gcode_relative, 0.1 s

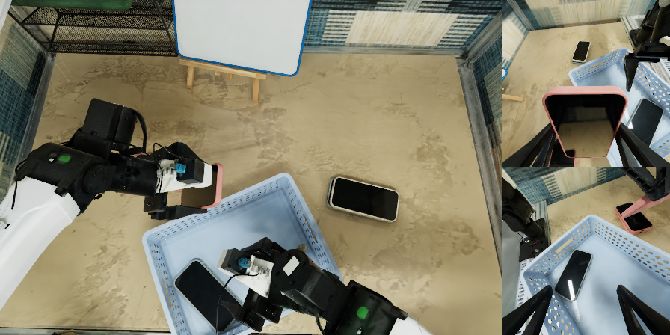R 155 24 131, 15 76 -63, 94 -31 -16, 93. L 303 92 191, 3 -77 -63, -100 2 -7, 74. Camera 150 -4 756, 32 1 -95, 3 -100 -1

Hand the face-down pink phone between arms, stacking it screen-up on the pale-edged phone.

T1 G91 G1 X-4.8 Y6.3 Z-5.2 A-3.6 B1.3 C-1.6 S93.2
T2 G91 G1 X6.8 Y7.6 Z-4.4 A4.0 B0.0 C-0.5 S63.2
